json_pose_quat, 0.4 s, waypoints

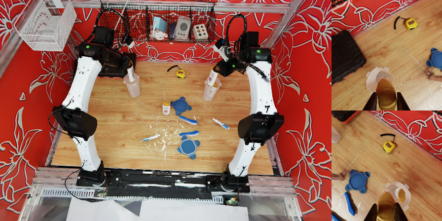R 472 -236 274, 47 43 -77, 64 -77 -3, 25. L 477 184 275, 51 -34 -79, -55 -83 0, 24. Camera -112 -10 908, 48 1 -88, 4 -100 1
{"right": {"position": [0.472, -0.236, 0.274], "rotation": [0.129, -0.886, -0.317, -0.312], "gripper": 0.025}, "left": {"position": [0.477, 0.184, 0.275], "rotation": [0.094, 0.905, -0.273, 0.312], "gripper": 0.024}}

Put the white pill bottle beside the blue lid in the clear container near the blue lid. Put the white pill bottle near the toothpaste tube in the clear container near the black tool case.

{"right": {"position": [0.476, -0.242, 0.281], "rotation": [0.112, -0.886, -0.312, -0.324], "gripper": 0.000}, "left": {"position": [0.484, 0.182, 0.281], "rotation": [0.097, 0.898, -0.274, 0.330], "gripper": 0.000}}
